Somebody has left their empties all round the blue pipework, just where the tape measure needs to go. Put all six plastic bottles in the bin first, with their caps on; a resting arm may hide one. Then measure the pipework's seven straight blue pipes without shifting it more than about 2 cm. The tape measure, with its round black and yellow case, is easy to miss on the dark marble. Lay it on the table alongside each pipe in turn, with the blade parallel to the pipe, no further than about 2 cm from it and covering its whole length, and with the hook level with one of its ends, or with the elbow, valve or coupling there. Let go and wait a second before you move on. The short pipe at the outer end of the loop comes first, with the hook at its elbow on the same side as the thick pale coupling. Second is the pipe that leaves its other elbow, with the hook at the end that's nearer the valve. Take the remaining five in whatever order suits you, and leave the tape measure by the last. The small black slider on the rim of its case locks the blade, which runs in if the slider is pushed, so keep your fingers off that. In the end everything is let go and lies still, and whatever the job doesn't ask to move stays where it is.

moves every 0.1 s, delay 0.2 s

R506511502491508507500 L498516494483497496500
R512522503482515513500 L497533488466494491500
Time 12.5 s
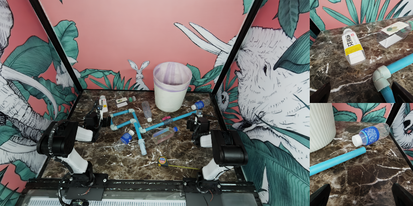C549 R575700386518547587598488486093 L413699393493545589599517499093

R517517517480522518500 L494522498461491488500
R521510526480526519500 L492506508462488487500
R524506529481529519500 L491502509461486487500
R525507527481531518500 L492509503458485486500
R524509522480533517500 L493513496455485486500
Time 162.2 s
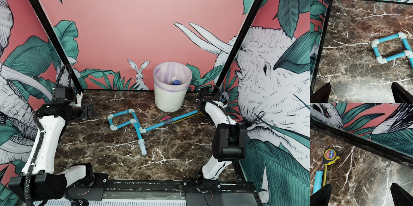C549 R594678378559578523539499408090 L407653362494583556599500511092

R500494498
R500494499
R499495499
R499498500
hold
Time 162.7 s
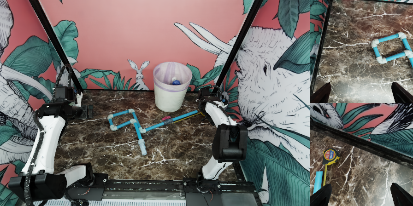C549 R594676378559577524538499408090 L407653362494583556599500511092

hold
hold
hold
hold
hold
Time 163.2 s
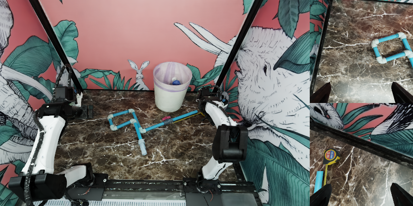C549 R594676378559577524538499408090 L407653362494583556599500511092

hold
hold
hold
hold
hold
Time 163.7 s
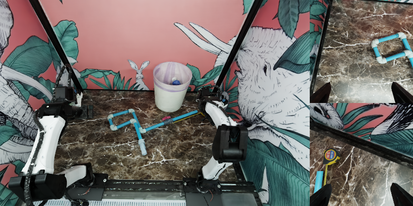C549 R594676378559577524538499408090 L407653362494583556599500511092

hold
hold
hold
hold
hold
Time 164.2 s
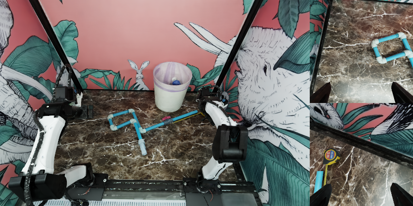C549 R594676378559577524538499408090 L407653362494583556599500511092

done
